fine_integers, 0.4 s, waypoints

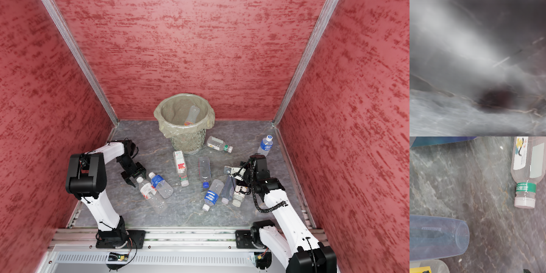R 269 -230 140, 63 29 -72, 78 -22 59, 58. L 266 284 30, -25 -22 -94, 71 -71 -2, 59. Camera -126 -60 885, 64 -1 -77, 0 -100 1
26857,-22954,13982,20480,18079,10584,5764,26601,28363,3003,27659,11481,-4867,5887

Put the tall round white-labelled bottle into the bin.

17336,-13796,12729,12552,26663,2178,5726,27323,28154,2540,27704,11322,-4547,5402
